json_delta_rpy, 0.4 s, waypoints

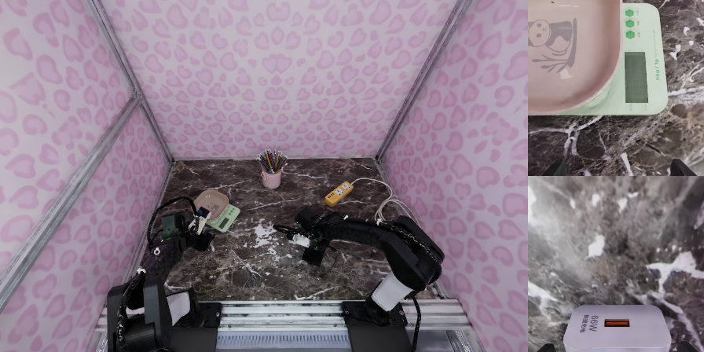R 202 -135 23, 0 0 -100, 90 -44 0, 76. L 276 289 69, 59 -33 -74, -49 -87 0, 66. Camera -119 50 885, 64 1 -77, -1 -100 -1

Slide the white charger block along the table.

{"right": {"position": {"x": 0.2, "y": 0.2, "z": 0.0}, "rotation": {"roll": 0.0, "pitch": -0.1, "yaw": 0.2}, "grip": 0.42}, "left": {"position": {"x": 16.1, "y": 17.1, "z": -15.1}, "rotation": {"roll": 0.0, "pitch": 0.0, "yaw": 0.1}}}
